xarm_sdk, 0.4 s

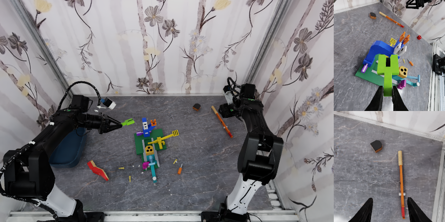R 479 -363 175, 60 19 -78, 30 -95 0, 48. L 358 159 215, 21 -84 -50, -78 -46 43, 11. Camera -128 -65 903, 64 0 -77, 0 -100 0
right.set_servo_cartesian([478.7, -362.9, 175.3, -179.6, -38.7, 17.1])
right.set_gripper_position(449)
left.set_servo_cartesian([357.8, 158.8, 214.8, 139.2, -48.3, -26.8])
left.set_gripper_position(103)

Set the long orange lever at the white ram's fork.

right.set_servo_cartesian([483.2, -402.8, 112.6, -179.6, -31.1, 17.6])
right.set_gripper_position(457)
left.set_servo_cartesian([348.2, 169.3, 177.4, 155.3, -57.8, -48.0])
left.set_gripper_position(0)
